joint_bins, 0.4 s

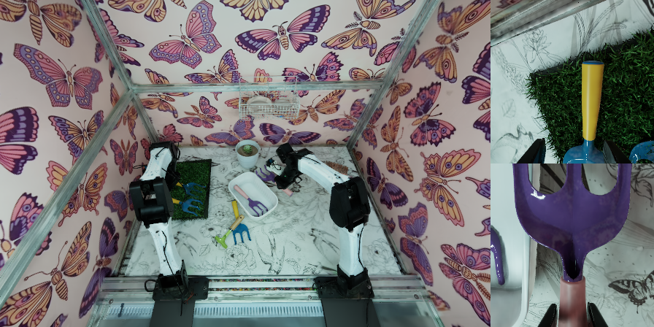R joints 24 121 101 -60 -5 -18, 406 -107 93, 13 16 -98, 68 -73 -3, 21. L joints 9 123 109 -85 -18 -63, 366 415 117, -20 28 -94, 92 -28 -28, 43. Camera -121 56 905, 63 1 -77, -1 -100 -1

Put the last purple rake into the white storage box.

150 128 135 124 133 150 0 128 128 128 128 128 128 125
